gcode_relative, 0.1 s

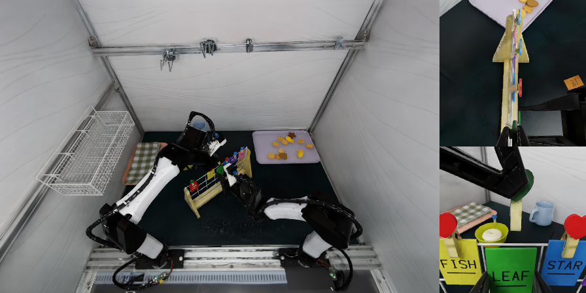R 311 36 190, 79 61 -8, 61 -79 0, 36. L 327 56 271, 40 -55 -73, -78 -63 4, 7. Camera -121 33 895, 64 1 -77, -1 -100 -2

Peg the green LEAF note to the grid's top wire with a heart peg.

T1 G91 G1 X0.9 Y1.5 Z-0.5 A0.0 B0.0 C0.0 S24.3
T2 G91 G1 X0.0 Y0.0 Z0.0 A0.0 B0.0 C0.0 S0.0
